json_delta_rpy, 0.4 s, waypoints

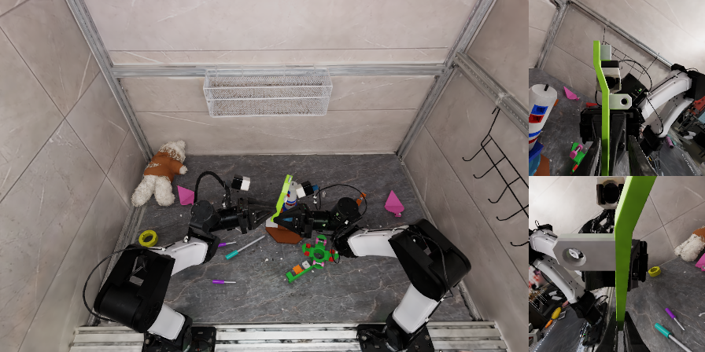R 269 23 235, -1 100 10, 85 6 -53, 5. L 279 45 272, 14 -98 13, -85 -5 52, 24. Camera -122 67 897, 64 -1 -77, -1 -100 0

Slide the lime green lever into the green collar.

{"right": {"position": {"x": 0.3, "y": -0.9, "z": 0.2}, "rotation": {"roll": 0.0, "pitch": 0.2, "yaw": 0.1}, "grip": 0.00}, "left": {"position": {"x": 11.0, "y": -15.2, "z": -1.7}, "rotation": {"roll": 0.3, "pitch": 0.4, "yaw": 0.9}, "grip": 0.25}}
